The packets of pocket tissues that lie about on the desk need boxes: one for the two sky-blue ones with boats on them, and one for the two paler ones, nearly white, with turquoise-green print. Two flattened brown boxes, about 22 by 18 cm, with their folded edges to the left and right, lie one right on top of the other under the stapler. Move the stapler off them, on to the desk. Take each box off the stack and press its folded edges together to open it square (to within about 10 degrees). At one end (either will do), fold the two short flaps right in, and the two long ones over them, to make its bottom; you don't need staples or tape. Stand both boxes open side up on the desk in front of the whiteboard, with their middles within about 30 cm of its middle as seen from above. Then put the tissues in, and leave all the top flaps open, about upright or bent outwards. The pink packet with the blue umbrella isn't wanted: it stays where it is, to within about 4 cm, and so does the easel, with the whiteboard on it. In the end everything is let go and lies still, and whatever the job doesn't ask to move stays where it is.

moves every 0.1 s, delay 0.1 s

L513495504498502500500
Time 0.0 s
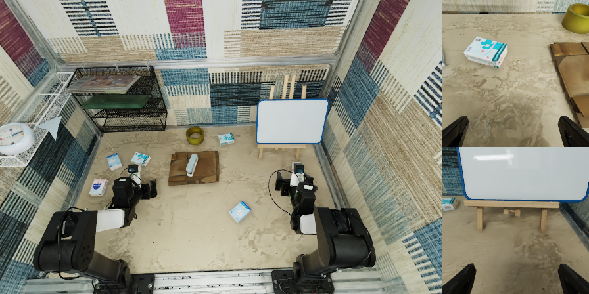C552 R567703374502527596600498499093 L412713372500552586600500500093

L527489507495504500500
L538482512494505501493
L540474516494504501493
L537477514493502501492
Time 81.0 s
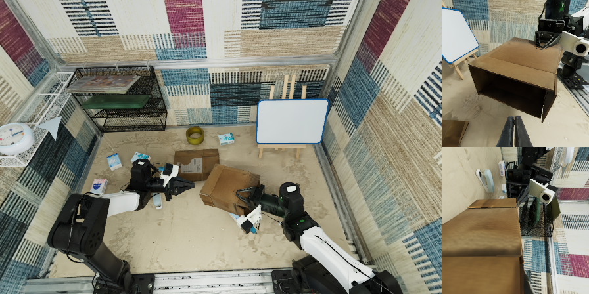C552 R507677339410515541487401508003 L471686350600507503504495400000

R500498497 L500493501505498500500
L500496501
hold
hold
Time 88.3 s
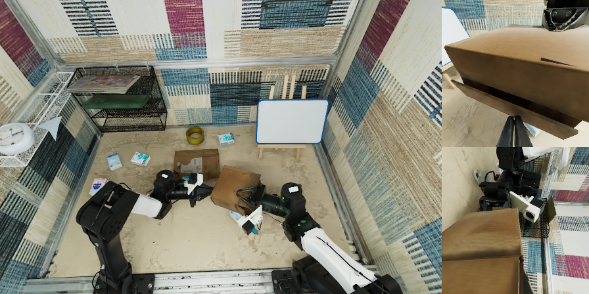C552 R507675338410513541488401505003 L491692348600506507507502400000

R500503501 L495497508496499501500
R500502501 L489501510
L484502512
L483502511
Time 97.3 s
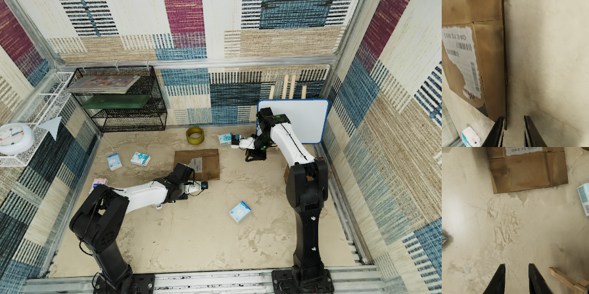C552 R521698389455589507510497599028 L452722371496581558504558419019

R441508518503500519500
R442508518503500519500
R442508518503500519500
R442507518503500519500
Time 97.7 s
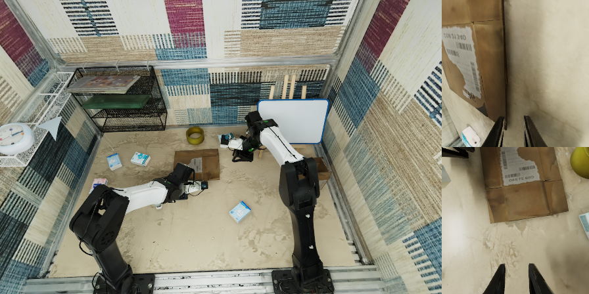C552 R507702392445583507511499599028 L452722371496581558504558419019

R441507517503500519500
R441506517503500519500
R441505517504500519500
R441505517504499520500
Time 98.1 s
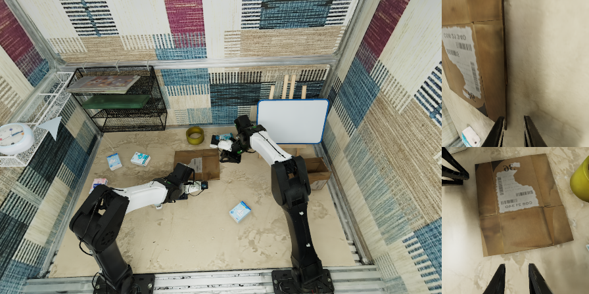C552 R494708395435576508513501599028 L452722371496581558504558419019

R442503517504499520500
R445502517504499519500
R456495515505499516500
R464493516507499514500
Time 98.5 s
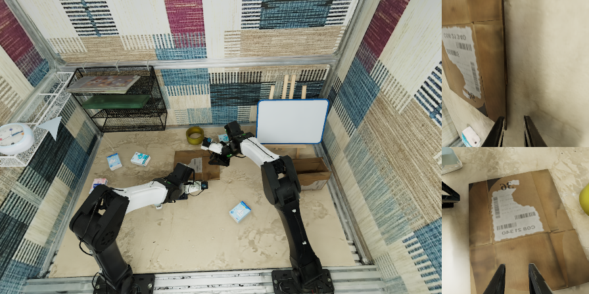C552 R481715397427569507514505599028 L452722371496581558504558419019

R470491516507498512500
R472495516507498511500
R473498513506497510500
R475499509506497509500
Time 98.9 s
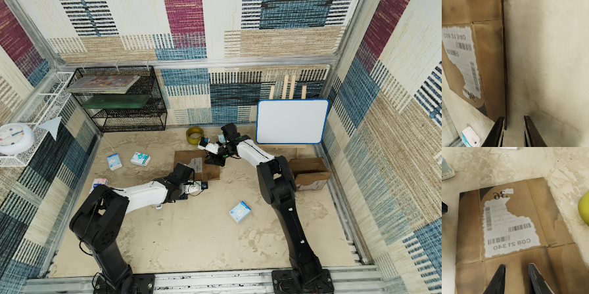C552 R477718400424565509515504599028 L452722371496581558504558419019

R476495508506497509500
R477492508506497509500
R478491508506497509500
R479492508506497508500
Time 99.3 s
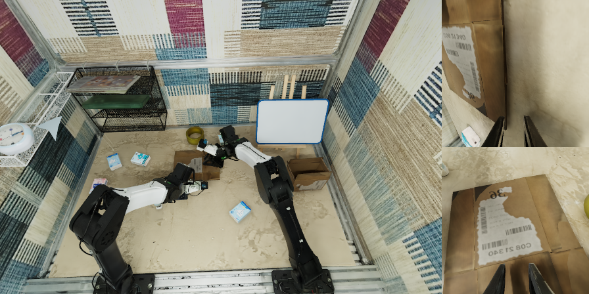C552 R475721401423564509515505599028 L452722371496581558504558419019

R480494508506497508500
R480491507506497507500
R481489506506497507500
R482487506506497507500
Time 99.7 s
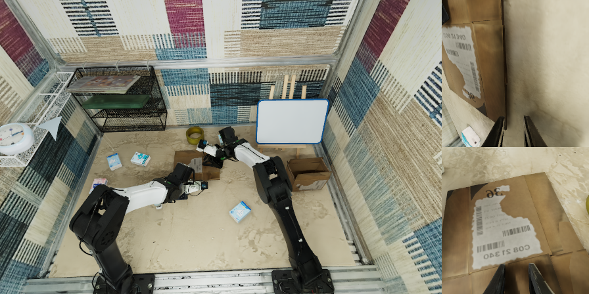C552 R474723402423563509516505599028 L452722371496581558504558419019

R482486506506497507500
R483486506506497507500
R483487506506497507500
R485489504505497506500
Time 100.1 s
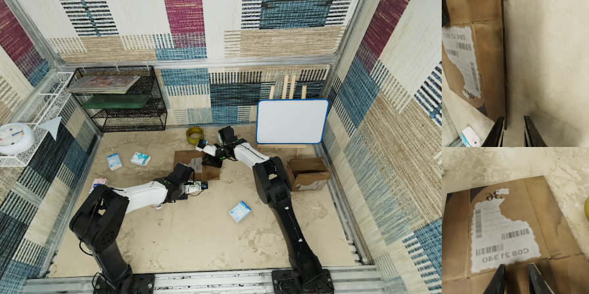C552 R473722403422562510515504599028 L452722371496581558504558419019

R490493502504498505500
R495496502502499503500
R499499502
R502501500
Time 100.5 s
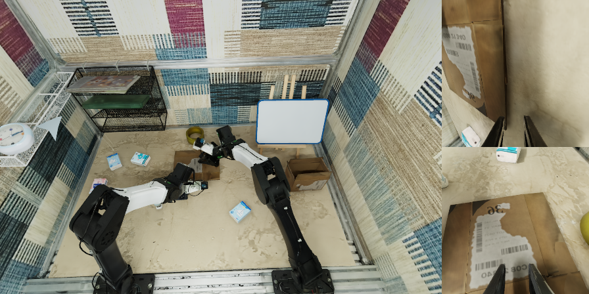C552 R469719403419557510512500599028 L452722371496581558504558419019

R502502500
R502502500
R502502500
R502502500
R502502500
R502502500
R502502500
R502502500
R502506501500499499500 L501501504
R502510501 L502501507
R502512502500498499500 L503501509
R501507502 L504498510
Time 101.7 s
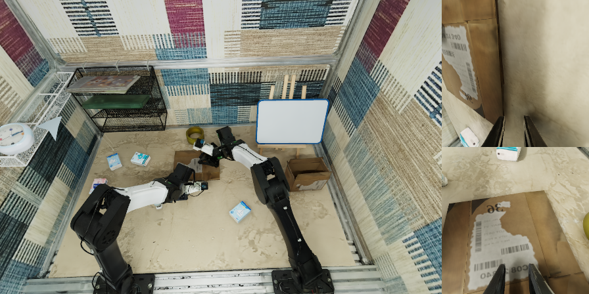C552 R469722403419558509512501599028 L452723371496582557504557418019

R500503502 L503495511
R499501501 L502496511
R499502501 L501497510
R499504501 L501496511
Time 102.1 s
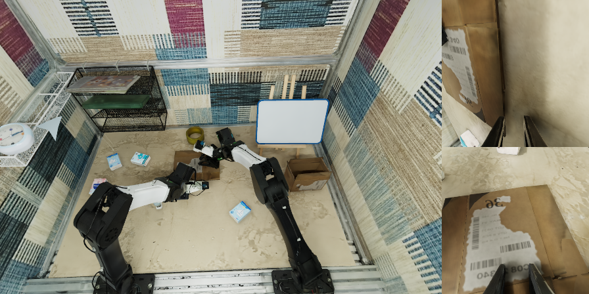C552 R469724403419558508511502599028 L452724372496582557503557418019

R500506501 L500496512
R500506501 L500496511
R500506501 L501496509
R500506501 L500496507
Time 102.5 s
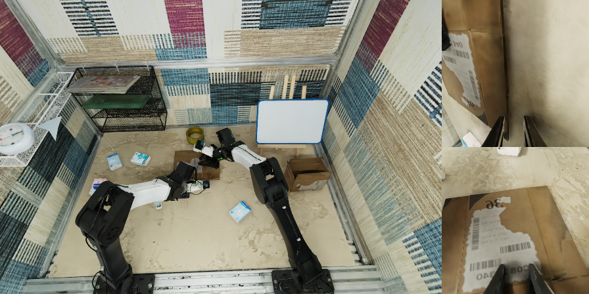C552 R469724403418557508511501599028 L453724373496582557502557418019

R501506501 L500497507
R501506501 L500496507
R501506501 L500496507
R501506501 L499496507
R501506501 L499497505
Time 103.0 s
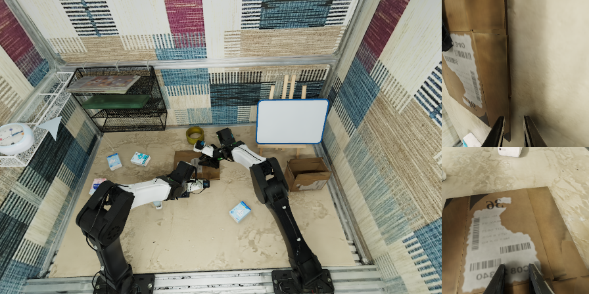C552 R468724403418557508510501599028 L453724374496582557503557418019

R501506501 L500498503
R502505501
R502505501
R502505501
R502505501
R502505501
R502504501
R501504500
R501504500
R501504500
R502504501
R502504501
R501504501
R501504500
R501504500
R501504500 L500504502
R501504500 L500508504
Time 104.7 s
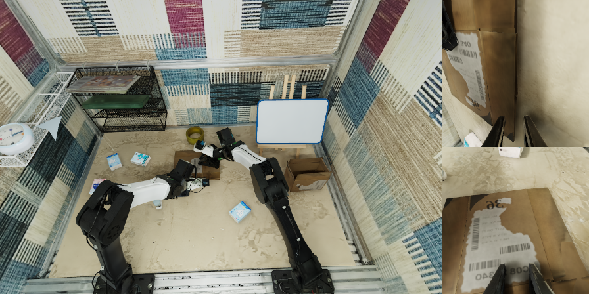C552 R468724403418556508509500600028 L453723375496582558504558419019

R502504500 L500508506
R502503500 L499506507
R501504500 L497506506
R501504500 L496505505
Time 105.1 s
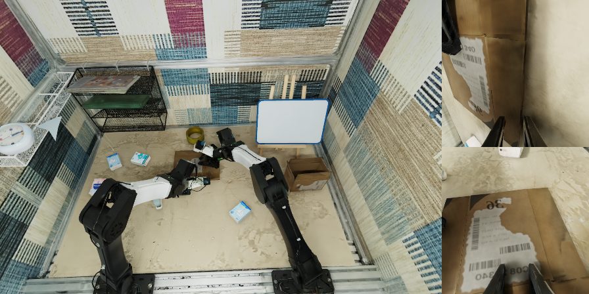C552 R468724403418556508509500600028 L454724378497580559504559420019

R501504500 L496503504
R502504500 L496502503
R502504499 L496497502
R501504498 L497493502
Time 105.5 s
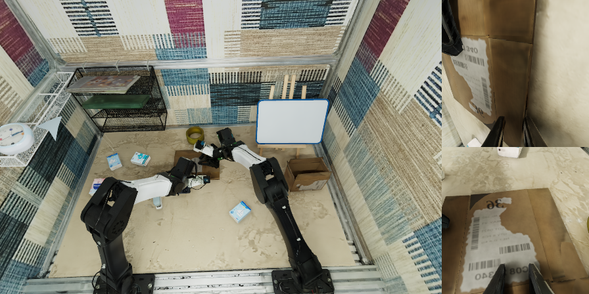C552 R468724404418556509510499600028 L454724379497581559504559419019

R501504497 L496488502
R501504498 L497484503
R501504498 L497482504
R501504498 L497480505
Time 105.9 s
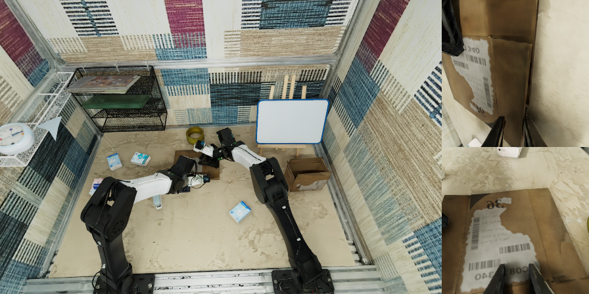C552 R468724404418556509510499600028 L454723379497582557503557418019

R501504498 L498483503
R501503498 L499486500
R501504498 L509491497
R501503498 L517493497
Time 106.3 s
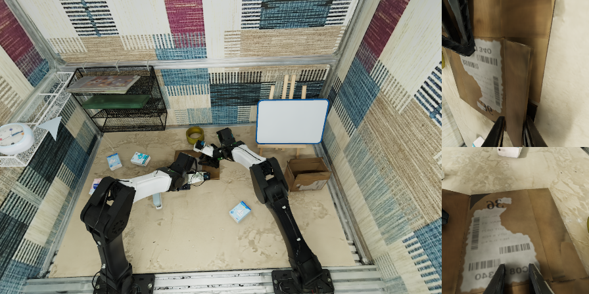C552 R468724404418556509510499600028 L454721381497582557503557418019

R502503498 L515494498
R502503498 L517499498
R501504498 L513504497500497501500
R501503498 L511507498499496501500
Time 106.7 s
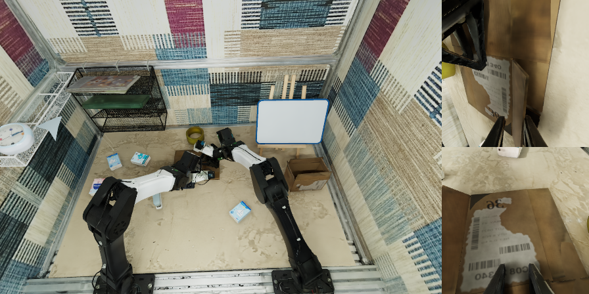C552 R468724404418556509510499600028 L460718382499581559503559419019

R501503498 L509506497499497501500
R501503498 L504505500499497501500
R501503498 L499504502499497502500
R501503498 L497505503499497502500
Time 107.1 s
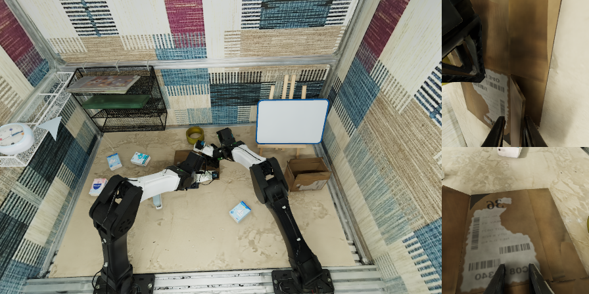C552 R468724404418556509510499600028 L463720382499581559503559419019

R502501498 L495505504
R502498498 L494505504499499502500
R501497498 L494504504
R501497498 L495503502
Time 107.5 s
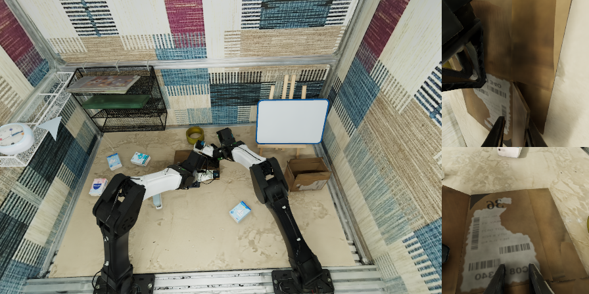C552 R468724404418556509510499600028 L464721384499581559503559419019

R501496498 L495502502
R501496498 L496501501500500501495
R501496498 L497501500500500501495
R501496498 L497501500500500501494
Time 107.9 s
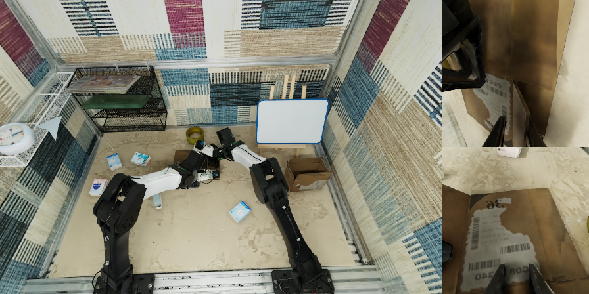C552 R468724404418556509510499600028 L464721384498581558502558419016

R501496498 L497501500499500500495
R501497498 L497501500500499500495
R501497498 L498501500500499500495
R501497498 L499501499500500500495
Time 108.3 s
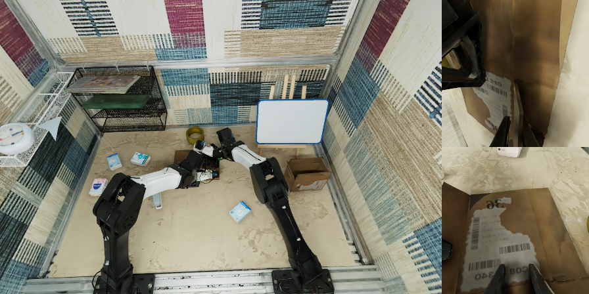C552 R468724404418557509510499600028 L463721385498581558502558419006

R500497498 L500501499500500500495
R500497498
R501497498
R501497498
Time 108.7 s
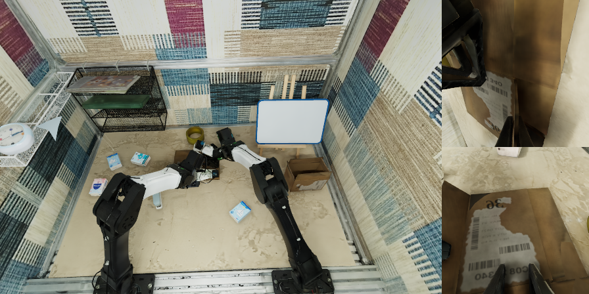C552 R468724404418557509510499599028 L463721385498581558503558419002

R500497498 L500501499500500501507
R500497498 L500501499
R500497498 L499501499
R500497498 L498501499
R500497498 L498501499
R500498498
